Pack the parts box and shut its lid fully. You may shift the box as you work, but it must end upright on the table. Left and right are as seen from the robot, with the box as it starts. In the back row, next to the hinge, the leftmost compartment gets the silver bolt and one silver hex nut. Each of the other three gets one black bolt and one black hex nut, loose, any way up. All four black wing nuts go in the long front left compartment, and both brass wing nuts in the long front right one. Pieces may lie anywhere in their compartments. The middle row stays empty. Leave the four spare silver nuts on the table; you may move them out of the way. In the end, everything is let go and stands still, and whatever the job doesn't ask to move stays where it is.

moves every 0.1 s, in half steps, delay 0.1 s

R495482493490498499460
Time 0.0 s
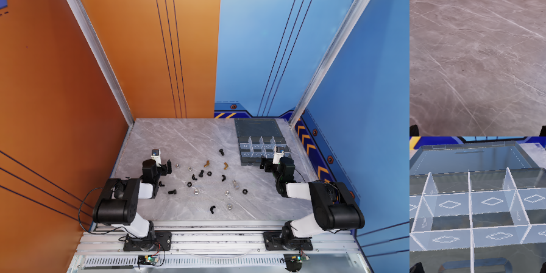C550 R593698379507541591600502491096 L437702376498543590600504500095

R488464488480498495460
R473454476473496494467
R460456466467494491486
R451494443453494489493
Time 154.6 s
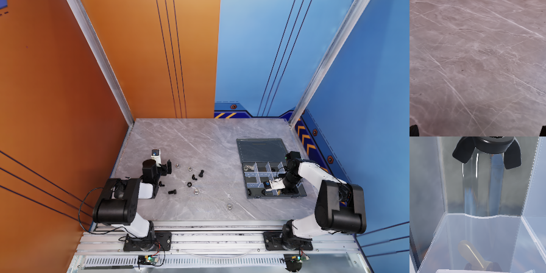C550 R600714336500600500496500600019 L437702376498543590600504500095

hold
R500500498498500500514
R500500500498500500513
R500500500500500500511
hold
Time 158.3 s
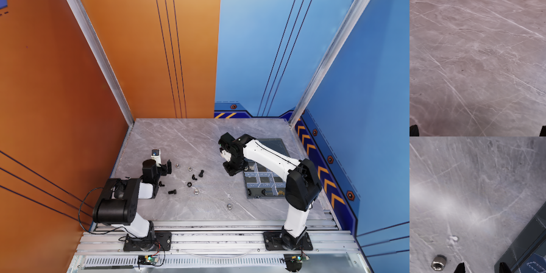C550 R534693351498600503589500545030 L437702376498543590600504500095

R429504529504544499500
R430506527504548499500
R438504526504542499500
R436510525505544497500
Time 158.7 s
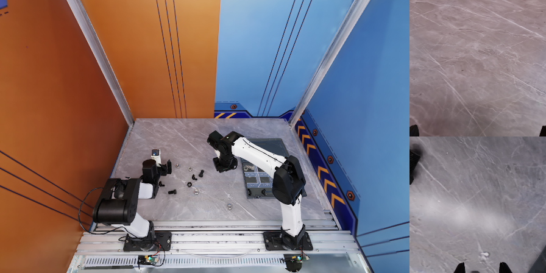C550 R522693355497600504596502527030 L437702376498543590600504500095

R432512525505546497500
R440512526505542497500
R438522524505544497500
R440526524503546496500
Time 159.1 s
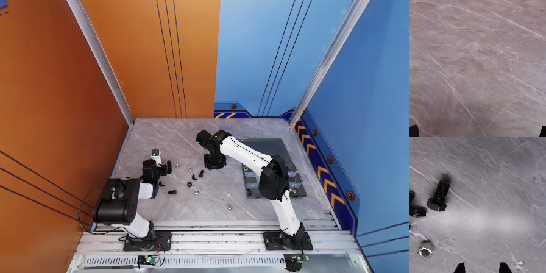C550 R511694358497600505600503509030 L437702376498543590600504500095

R444526525505542497500
R455536520505538497500
R468538514503534494500
R471536518505530495500
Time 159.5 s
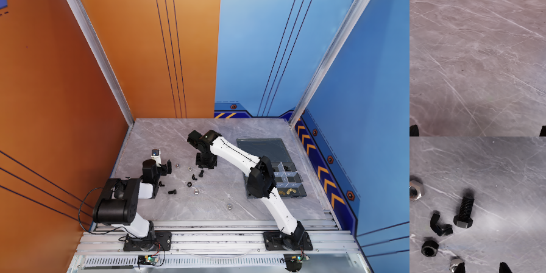C550 R502697360496600506600504492030 L437702376498543590600504500095

R475532519505526495500
R486534514505522495500
R492532511505518495500
R496532512507516495500
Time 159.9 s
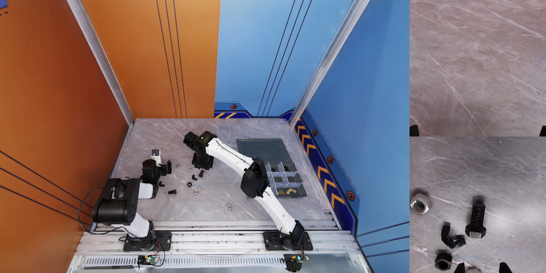C550 R498700361497600506598504481030 L437702376498543590600504500095

R494536513507514495500
R492540513507514495500
R490538515506514497500
R492540515507512495500
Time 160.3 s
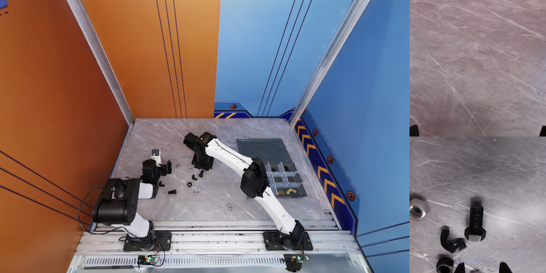C550 R498701361497600506597504475030 L437702376498543590600504500095

R494538513505508495500
R496534512505506493500
R497530510505504495500
R496526512507504495500
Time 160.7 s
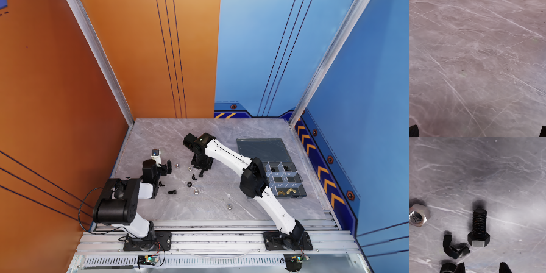C550 R497703362497600506596504472030 L437702376498543590600504500095

R496524512507502495500
R497522508505502495500
R499518506
R501508504
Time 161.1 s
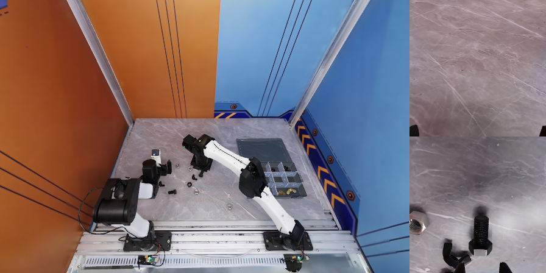C550 R497706363499600508596503471030 L437702376498543590600504500095

R499496504
R500492502
R500492502
R500492500
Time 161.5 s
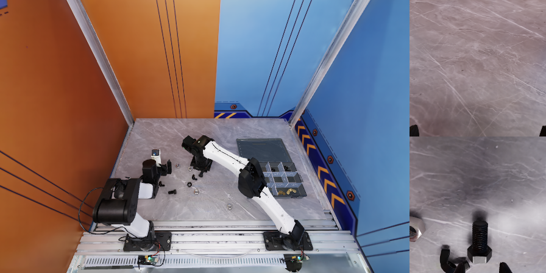C550 R497707363500600508596502471030 L437702376498543590600504500095

R500492500
R498494500
R500494500
R500494500
R500494500
R500494500
R498494500
R500494500
R500494500
R500494500
R500494500
R500494500
R500494500
R498500502
R498506502
R497512504
R497518504
R499520504
R497522504
R497524504
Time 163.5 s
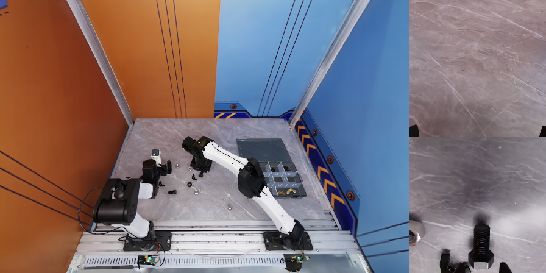C550 R497709363500600508596503471030 L437702376498543590600504500095

R497524504
R500528502
R500528502
R498528502
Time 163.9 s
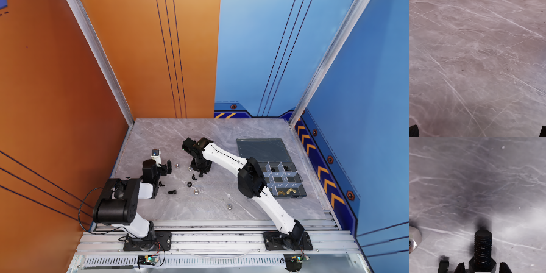C550 R496712363500600509596503471030 L437702376498543590600504500095

R498528502
R498528502
R500528502
R498528502
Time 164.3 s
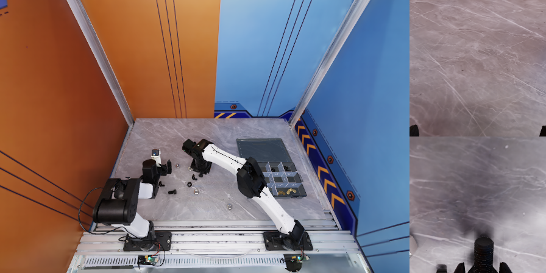C550 R496714364499600509596503471030 L437702376498543590600504500095

R500528500
R500522500
R500520500
R502518498
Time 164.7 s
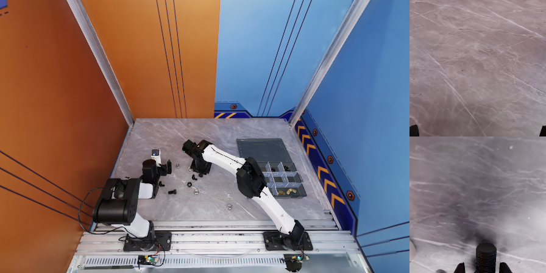C550 R496716364499600509596504471030 L437702376498543590600504500095

R502518498
R503518496
R502516498
R502514498
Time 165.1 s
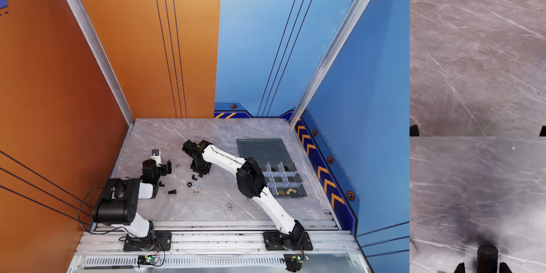C550 R496716364499600509596504471030 L437702376498543590600504500095

R503514496
R502514498
R502514498
R502512498
R500506498
hold
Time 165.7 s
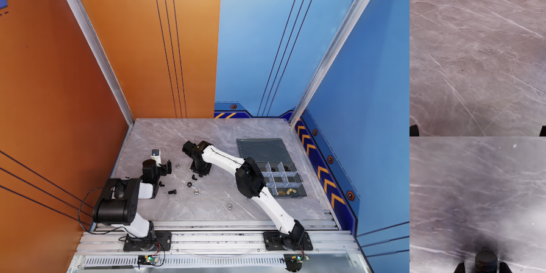C550 R496718364500600508596503471030 L437702376498543590600504500095

hold
R500498500500500500469
R500498500500500500469
R500498500500500500485
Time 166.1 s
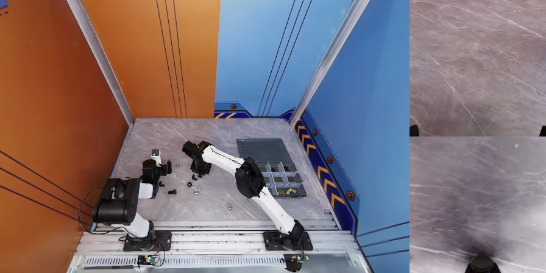C550 R496718364499600509596503472015 L437702376498543590600504500095

R502498500500500500485
R502498500500500500485
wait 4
R507452495500498500490
R514406490498496498490
R532378490498492498490
R543360494500492502490
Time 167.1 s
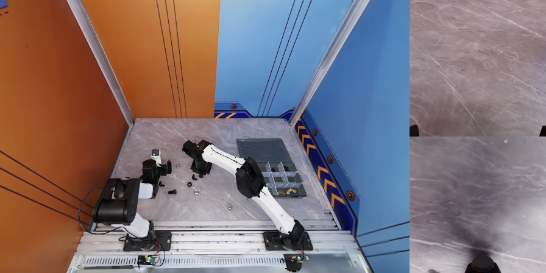C550 R497714363501600507596501473015 L437702376498543590600504500095

R572384494498492500490
R585396498500492502490
R581410499501492504490
R578430503503490506490
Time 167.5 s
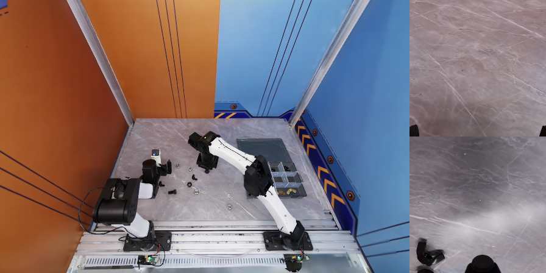C550 R507702363503600504597498476015 L437702376498543590600504500095

R574448506503488506490
R578458507505488507490
R551460513507490509490
R550460517509490511490
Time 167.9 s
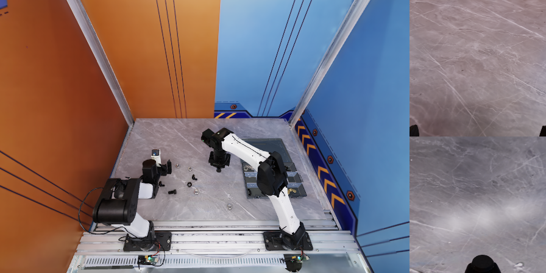C550 R522699362505600500598495479015 L437702376498543590600504500095

R552460517511490512490
R571464514509490509490
R554460516511492510490
R552460519511490510490
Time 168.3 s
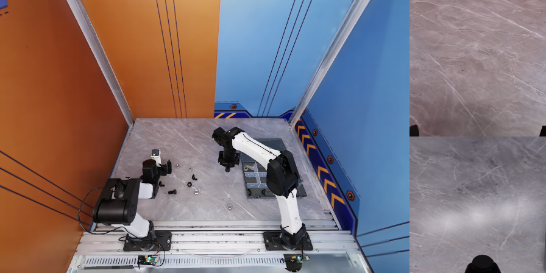C550 R533698362504600499598496482015 L437702376498543590600504500095

R556464518511488510490
R571468514507488507490
R555466514509490507490
R556464516509490507490
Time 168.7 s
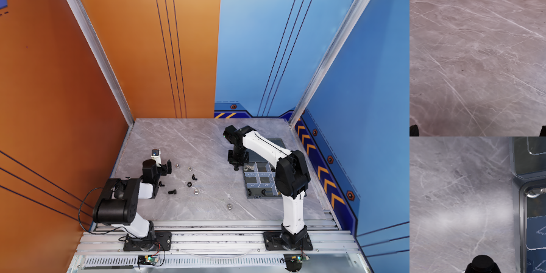C550 R545698364503600498599496485015 L437702376498543590600504500095

R559468514509488507490
R571470512509488507490
R557468514509490507490
R558468516509490505490
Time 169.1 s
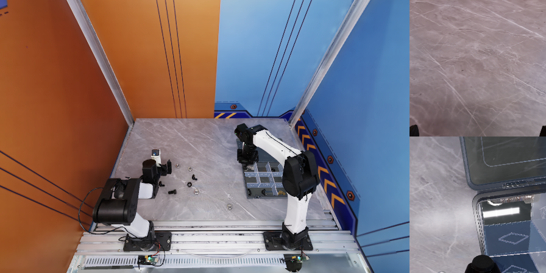C550 R556697365503600497599497488015 L437702376498543590600504500095

R561468514509486505490
R573472512507486505490
R557470510509490505490
R559470512509490505490
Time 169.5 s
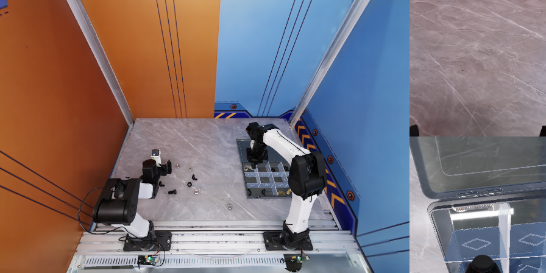C550 R568697366502600496600498491015 L437702376498543590600504500095

R561470511510486503490
R573472512510486503490
R559472510510490503490
R561474511508490503490
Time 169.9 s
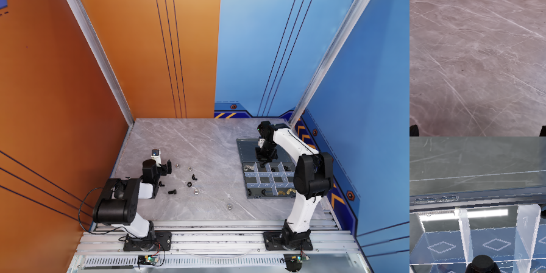C550 R579697367501600496600499494015 L437702376498543590600504500095

R563474511508486501490
R575476512508486501490
R575488512508488501490
R567500511506488501490
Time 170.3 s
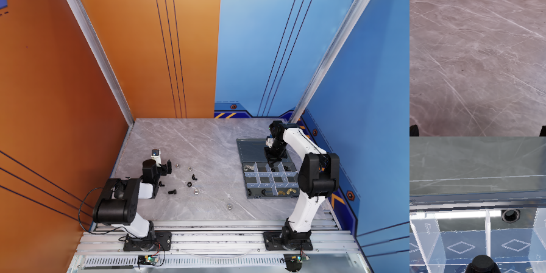C550 R591697368500600496600500497015 L437702376498543590600504500095

R543520512506486501490
R525540510504486501490
R511546510504490501490
R504542515504494501490
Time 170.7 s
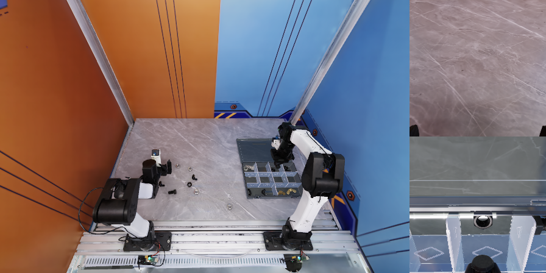C550 R598701367500600496600500501015 L437702376498543590600504500095

R503534519508496499490
R503530519508498499490
R502528514506500499490
R502526514506500501490
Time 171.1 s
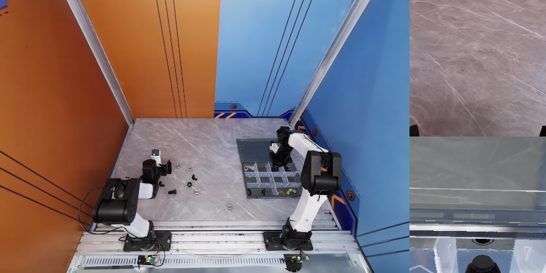C550 R598707367500600496600500504015 L437702376498543590600504500095

R502522512
R502512512
R502510512
R503510510
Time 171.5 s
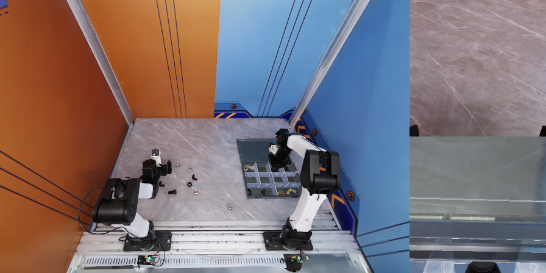C550 R598711368500600496600500504015 L437702376498543590600504500095

R501516506
R501518506
R503512508
R503504510
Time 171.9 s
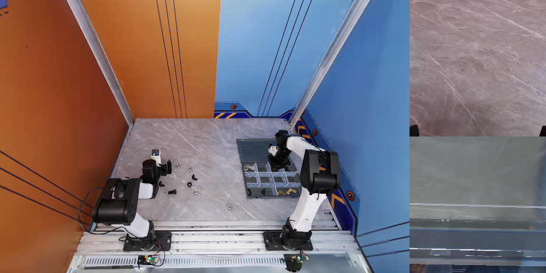C550 R598714367500600496600500504015 L437702376498543590600504500095

R503498510
R501498508
R501498508
R501498506
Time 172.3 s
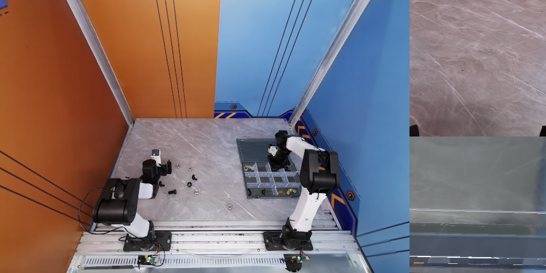C550 R599714368500600497600500504015 L437702376498543590600504500095

R501498504
R501498504
R499498504
hold
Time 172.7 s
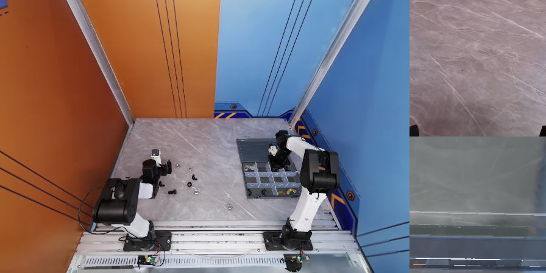C550 R599714368500600498600500504015 L437702376498543590600504500095

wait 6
R500496502
R500496502
hold
hold
hold
hold
R500500500500500500514 L484474498500496500500
R500500500500500500511 L470448496500492500500
R500500500500500500509 L458424494502488498500
R500456498 L444402496502484498500
R498412498 L437406489494482497500
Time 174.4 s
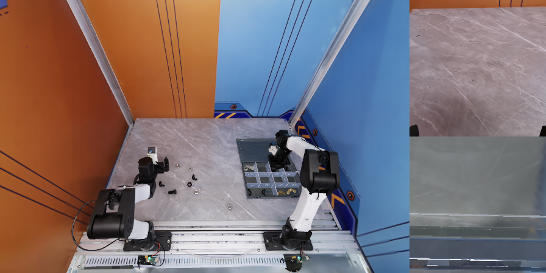C550 R599714369500600498600500504026 L433693376494540592600504505095

R494404497500496500500 L441420486490484497500
R488414488500494500500 L450434483487486494500
R483434473498492502500 L458452480485488494500
R476452472496492501500 L460454480485488494500
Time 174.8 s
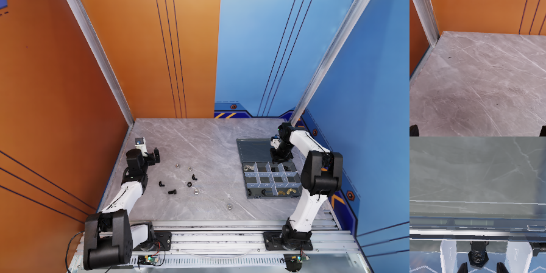C550 R599702371500600501600500504026 L423675376485537592599504515095

R465458477498490502500 L458444482489488494500
R458460482500490500500 L458434484493488493500
R440464484502490500500 L458430484495488493500
R428468482504490501500 L458430484495488493500
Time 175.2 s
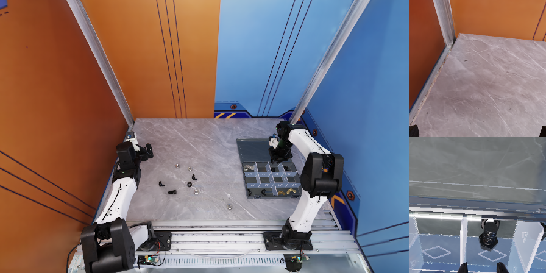C550 R595698369500600498600501509026 L415665374479540589598503522095

R420472481504490503500 L460430484495490493500
R414478480504490503500 L460428484497488494500
R412484478504492503500 L462430485497488494500
R411488475504492503500 L462432485495488493500
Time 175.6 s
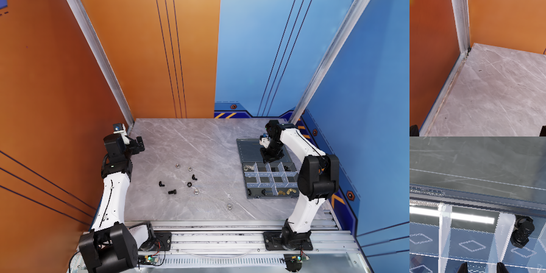C550 R582695368499600500598501517026 L408652373472539588596502529095

R438490479 L473460488495492493500
R440492480502498500500 L471464490493492493500
R434494481504496501500 L469464490491492493500
R420494481504494501500 L459442490495490493500
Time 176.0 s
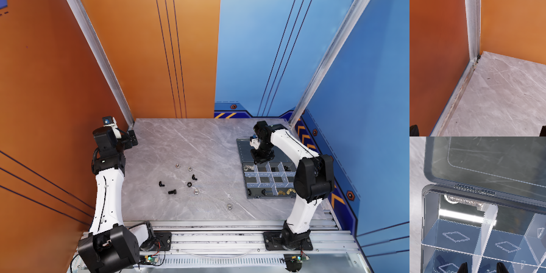C550 R570695366498600500597502523026 L403642372468539586594502534095

R436494483504494501500 L471454490497492494500
R437494489506496501500 L487482492497496494500
R432494493506496503500 L499510494493500493500
R418494495506494503500 L501514496493500495500
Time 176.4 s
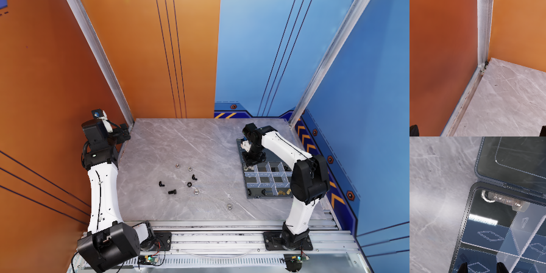C550 R559694363498600500596502528026 L398634371464539585592501538095

R434496497506494501500 L498506498
R432504495504496501500
R433508491502496500500
R418508493502494500500 L498494500
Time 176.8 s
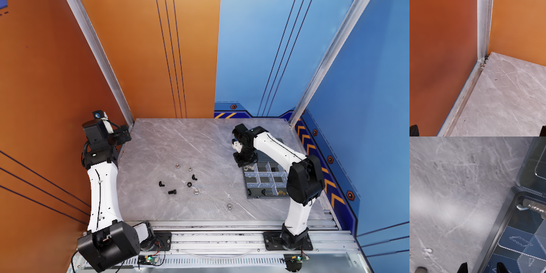C550 R548693362496600503594502534026 L398636371465542584592501538095

R436506493 L500496500
R435506491502494498500
R433506491502496498500
R419506491502494498500
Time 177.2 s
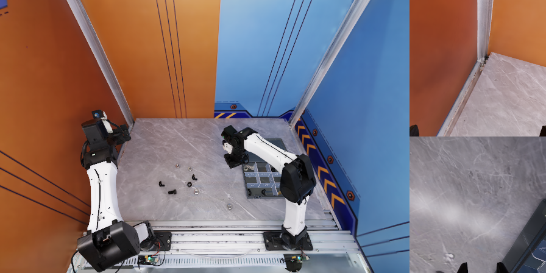C550 R536693361495600504592503539026 L398635371465542584592500538095

R439508488
R442510484501494496500
R439508486501494496500
R423506487503492496500
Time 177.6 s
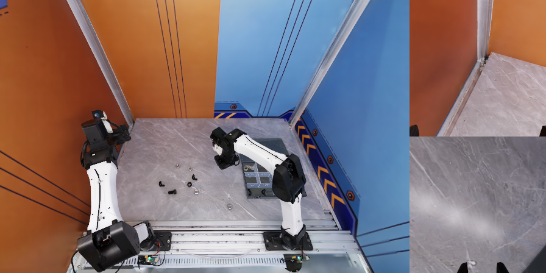C550 R524693359493600505590504544026 L398635371465542584592500538095

R441508488501494496500
R444512484501494494500
R443512486501494494500
R427512488503494494500
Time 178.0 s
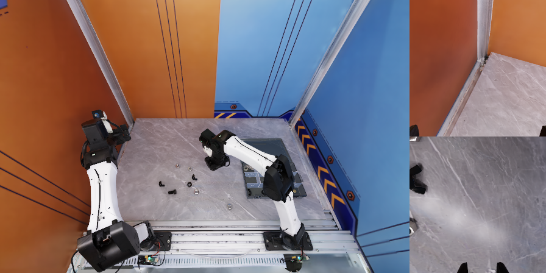C550 R512693358492600506587504549026 L398635371465542584592500538095

R447514487501496494500
R446520482501494492500
R446524484501494492500
R435528491503492494500
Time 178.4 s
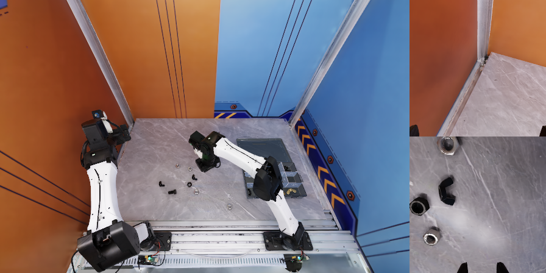C550 R501694357491599506584504554026 L398635371465542584592500538095

R451528489503494492500
R463534487501494490500
R475534490501496490500
R476536497503498492500
